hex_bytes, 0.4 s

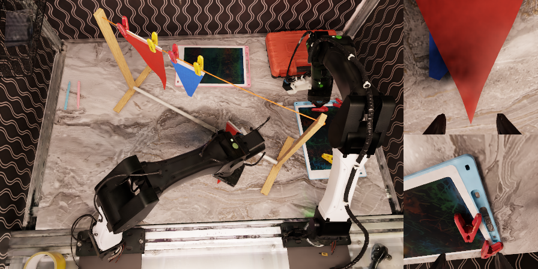R 393 800 445, 33 94 -10, 28 1 96, 46. L 59 816 192, 1 100 2, 88 0 -48, 51. Camera 866, -1 93 37, 100 1 0

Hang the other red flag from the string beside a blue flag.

8008008008008008007EA80A80180280080080072D
